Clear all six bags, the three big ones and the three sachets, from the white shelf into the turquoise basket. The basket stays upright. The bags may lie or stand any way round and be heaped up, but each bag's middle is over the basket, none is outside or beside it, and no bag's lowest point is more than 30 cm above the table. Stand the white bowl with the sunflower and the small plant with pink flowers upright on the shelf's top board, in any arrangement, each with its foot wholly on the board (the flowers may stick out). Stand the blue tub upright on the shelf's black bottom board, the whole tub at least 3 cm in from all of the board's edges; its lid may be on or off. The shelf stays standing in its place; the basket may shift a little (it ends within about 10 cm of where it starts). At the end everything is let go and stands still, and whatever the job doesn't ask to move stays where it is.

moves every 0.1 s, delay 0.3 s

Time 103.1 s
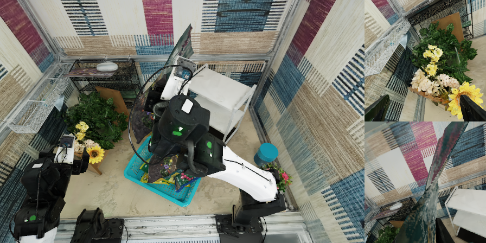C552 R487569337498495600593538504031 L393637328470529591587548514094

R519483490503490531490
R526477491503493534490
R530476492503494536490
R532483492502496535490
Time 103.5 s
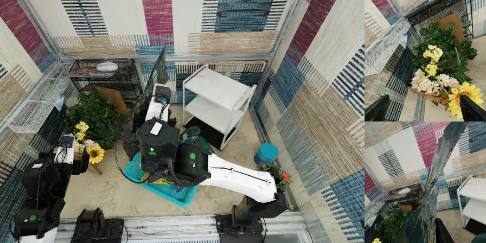C552 R476587336487499599594533513031 L393637328470529591587548514094

R531476493502497533490
R527477495502497533490
R526481495502498533490
R526487496501498533490
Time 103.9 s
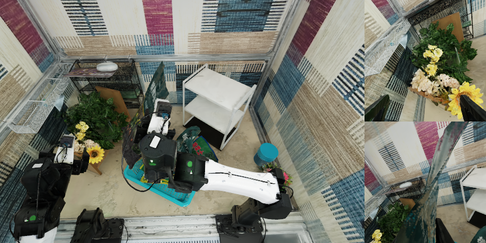C552 R476597335484500599592537515031 L393637328470529591587548514094

R526477496502499532490
R524476497502499532490
R523477498502499534490
R523483498501499534490
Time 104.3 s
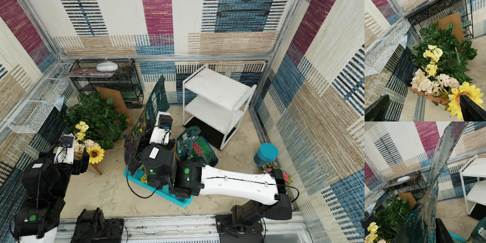C552 R475611335484502599591538514031 L393637328470529591587548514094

R523475499501500533490
R520476499501500533490
R518477500501501534490
R517485500501501534490
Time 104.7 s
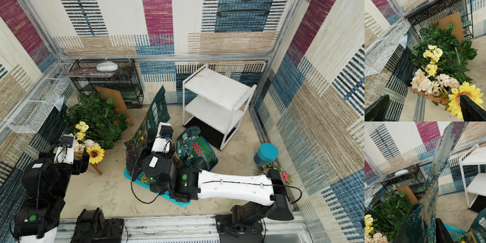C552 R474622335482504598591540515031 L393637328470529591587548514094

R517477501502502532490
R515476501502502531490
R514472502502502533490
R512473502502502533490
